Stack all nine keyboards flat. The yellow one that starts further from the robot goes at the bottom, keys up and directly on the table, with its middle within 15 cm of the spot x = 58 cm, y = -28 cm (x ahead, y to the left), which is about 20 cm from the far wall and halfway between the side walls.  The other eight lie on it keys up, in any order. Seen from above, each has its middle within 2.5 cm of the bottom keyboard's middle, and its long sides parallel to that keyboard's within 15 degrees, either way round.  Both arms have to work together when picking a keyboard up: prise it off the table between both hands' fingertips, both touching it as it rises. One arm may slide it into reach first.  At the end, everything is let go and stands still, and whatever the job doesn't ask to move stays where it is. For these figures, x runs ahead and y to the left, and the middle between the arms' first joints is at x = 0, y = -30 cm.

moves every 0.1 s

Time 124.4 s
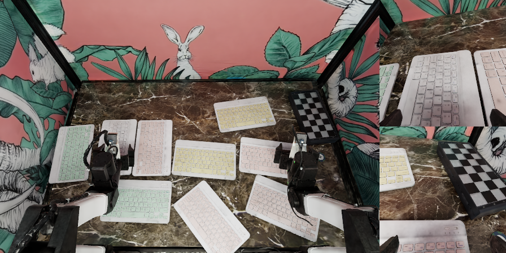C561 R594696336530544585595480476092 L427698338488544589598519504091

R498502508498498502474 L511501506498500498475
R496503515495497504474 L522502512496499496475
R494504525493495506486 L534503519494498493486
R494504530492494507500 L537503522493496492500
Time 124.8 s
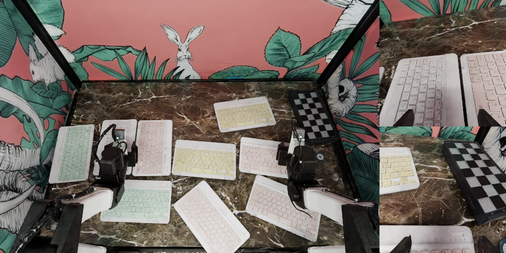C561 R593697341526547584596482480066 L436698342492547588599515501066

R494507527491494508500 L533506519492495492500
R493511525490494509500 L531509517490494492500
R492512525489494509500 L531511516490493491500
R492511526489494509500 L533511517489493491500
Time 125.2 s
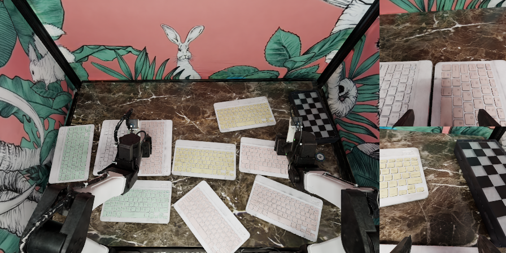C561 R591698350518556581598487487066 L448698349495554584600507502066

R493509518491495508500 L523510511491494493500
R493509517491495508500 L523510510491494494500
R493511519490495508500 L525510511491494494500
R493510525490494509500 L534510516490495493500
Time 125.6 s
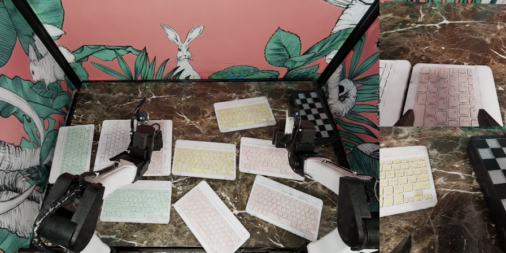C561 R589700357510563577599492493066 L458700354496561579600500505066

R495508519492496508500 L527507512493496494500
R495508517491495508500 L525508511492495494500
R493510518490495508500 L526510511491495494500
R492510524489494509500 L534510517490495493500
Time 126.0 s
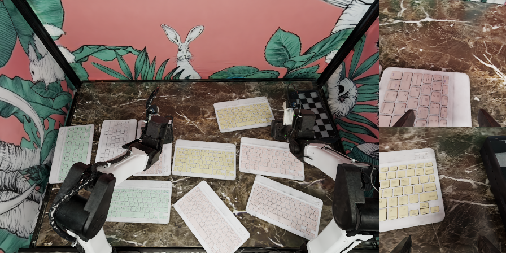C561 R588702365502568573600498498066 L468701360499566575599493507066

R494508517491495507500 L527508511492496495500
R494509515491495508500 L527509509491496495500
R494510516490495508500 L528511509490496494500
R493511523489494509500 L536512515489497493500
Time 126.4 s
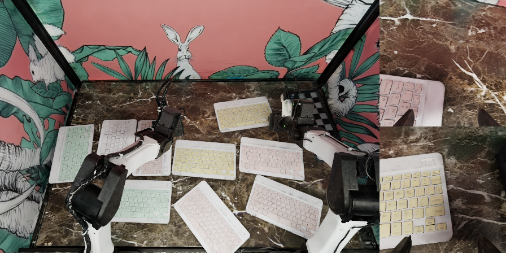C561 R586703372495573568600505503066 L478702366502570571599487511066

R494509516491495507500 L529511509491498494500
R494510514490495507500 L529512507490498494500
R493511514488494508500 L530513508489497494500
R493511521488493508500 L536512514489497493500
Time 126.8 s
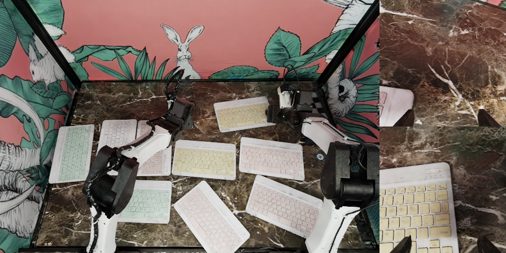C561 R584704380487577562599511507066 L489703372506574567597480513066

R495510513490494507500 L529511508491498495500
R494511506490495507500 L524512502490498496500
R494511503490495506500 L520513500490498497500
R495510508491495506500 L520512504492498497500
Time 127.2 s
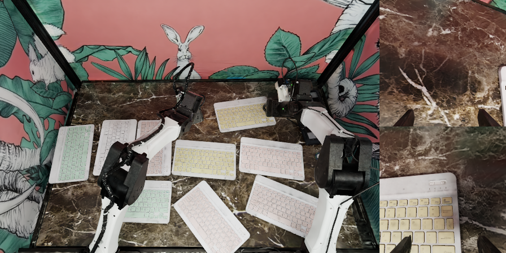C561 R583706386480580557598517510066 L497703376509578562596475516066

R496509507492496505500 L518512502493499497500
R497509503493496505500 L515512499493499498500
R498508499494497504500 L510511498494499499500
R498507499494497504500 L509509498495499499500
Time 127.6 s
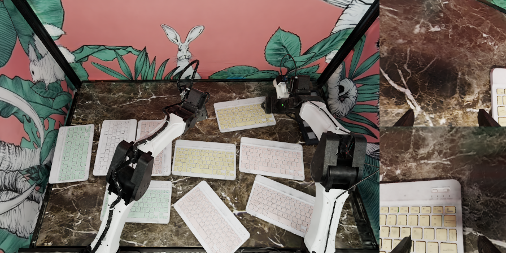C561 R582707388477582553597520512066 L501704377511580560595473518066

R499506500495498503500 L508509498495499500500
R499505502496498503500 L510509499495500500500
R499506502496498503500 L511509500496500499500
R499506503495498503500 L510509499495500499500
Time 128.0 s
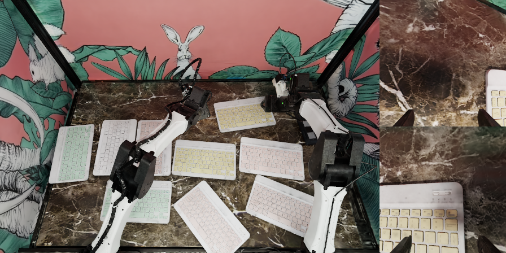C561 R581707390475582551597522513066 L504704379513580558594472519066

R499506501496498503500 L507509498496500500500
R500506498496498503500 L505508497496500501500
R500506496496499502500 L503509495497500501500
R501505497497499502500 L503508496
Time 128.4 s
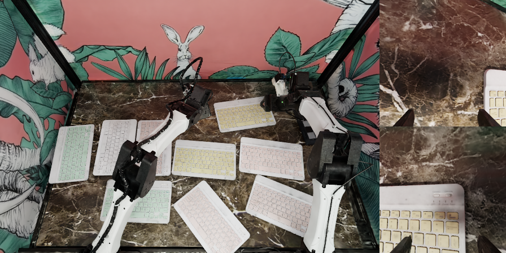C561 R581707390474583549596523513066 L505705379513581557594471520066

R501505498 L503508496
R501504498 L503508496
R501504499 L502507497
R500503499 L501505498
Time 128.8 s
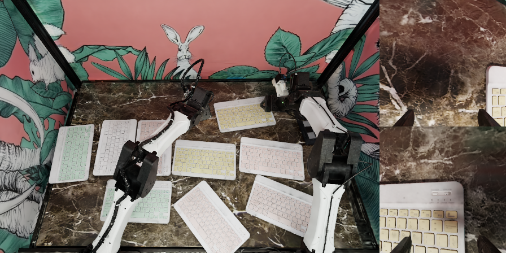C561 R581709390473584548596524513066 L505707378513582555594472520066

hold
L500498501
L500497502
L500498501
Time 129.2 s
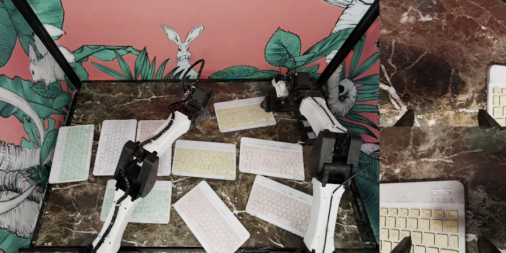C561 R581709389472584547596525513066 L506707378513582555594472520066

hold
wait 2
R500502500 L496505499
R501505499 L494510498
R501509499 L494513498
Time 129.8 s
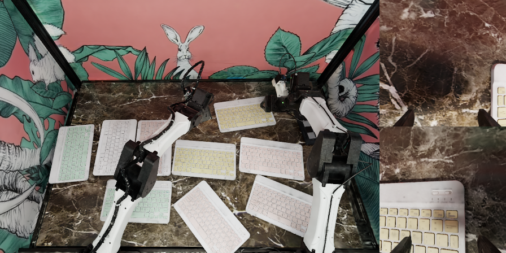C561 R581709389472584547596525513066 L505710377512583554594473520066

R501513499 L496511500
R500518497 L499505503
R500521495498500500500 L500505503502500499500
R500523493496500500500 L498508500500500500500
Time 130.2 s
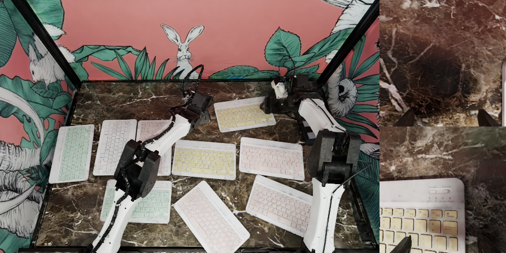C561 R581712389472584547596525513066 L505712376512583554594473520066

R501521492495500500500 L497510498498500500500
R501521490495500500500 L496514496497500501500
R501525487493501500500 L495518493496501501500
R501529484491501500500 L495521491495501502500
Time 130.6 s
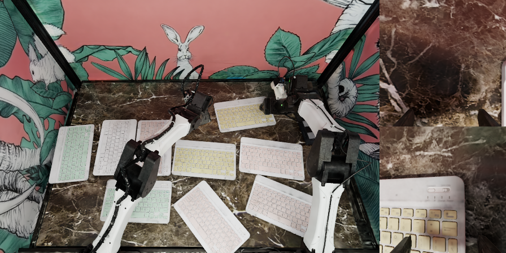C561 R581713389472584546596525514066 L505712376512583554594473520066

R501533481490501500500 L494525489493501502500
R498532480490501500500 L493529486492501503500
R494532480490501500500 L492532484490501503500
R489530480490501501500 L492532484490501503500
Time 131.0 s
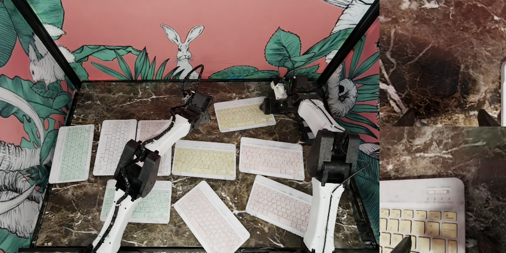C561 R581713389472583547596524514066 L505712377512583554594473520066

R485527480491501501500 L492532484491501503500
R482523481492501501500 L492532484491501504500
R477520482492500501500 L492531484491501504500
R472517483492499502500 L491531484491501504500
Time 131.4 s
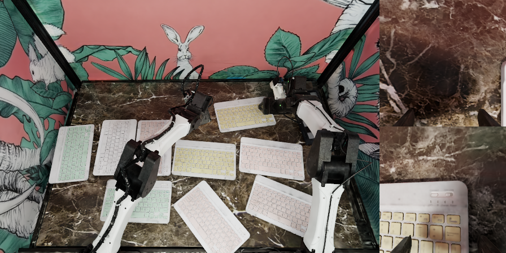C561 R579713390472582549596524515066 L505712377512583555594473520066

R469515483493499502500 L491532484491501504500
R469515481493499502500 L491532485491501504500
R468515480492500502500 L491532484491501504500
R466515478492500502500 L491532485491501504500
